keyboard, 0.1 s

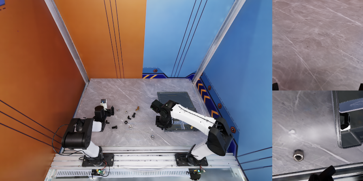R 178 766 312, 1 100 -2, 98 -2 -18, 17. L -250 805 500, -2 44 90, 100 5 0, 95. Camera 875, 0 76 65, 100 0 0

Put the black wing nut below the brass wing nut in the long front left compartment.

R> d14 w5 q1 x17
